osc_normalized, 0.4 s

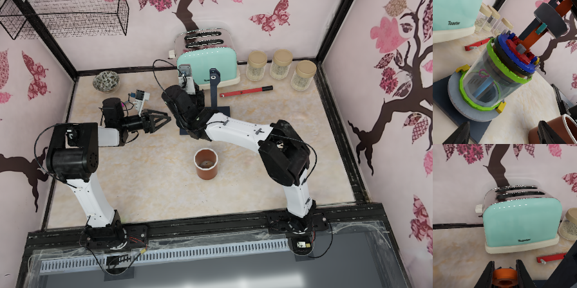R 443 23 247, 97 -6 -24, -6 -100 0, 23. L 403 128 116, 25 -95 -16, -71 -30 64, 65. Camera -133 -28 915, 45 -3 -89, -8 -100 -1

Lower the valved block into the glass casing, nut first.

[-0.003, -0.004, -0.001, -0.002, 0.001, -0.001, 1.00, 0.000, 0.000, 0.000, 0.000, 0.000, 0.000, -0.37]
